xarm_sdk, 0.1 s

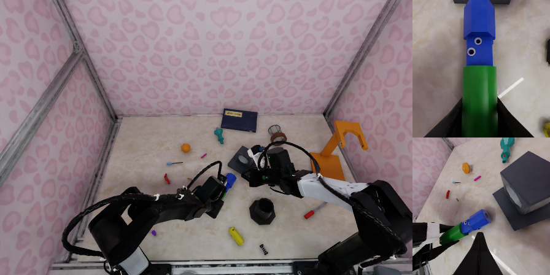R 331 -69 91, 41 64 -64, 44 -76 -48, 0. L 249 54 21, 40 -30 -86, -60 -80 1, 44. Camera -108 85 871, 63 -1 -78, -1 -100 0
right.set_servo_cartesian([330.6, -68.6, 90.5, -143.3, -36.5, 5.9])
right.set_gripper_position(0)
left.set_servo_cartesian([249.3, 53.8, 20.9, 179.6, -30.1, -36.5])
left.set_gripper_position(400)

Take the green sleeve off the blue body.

right.set_servo_cartesian([341.1, -41.3, 94.4, -140.8, -38.9, 19.5])
left.set_servo_cartesian([249.4, 53.7, 20.9, 179.7, -30.2, -36.5])
left.set_gripper_position(0)
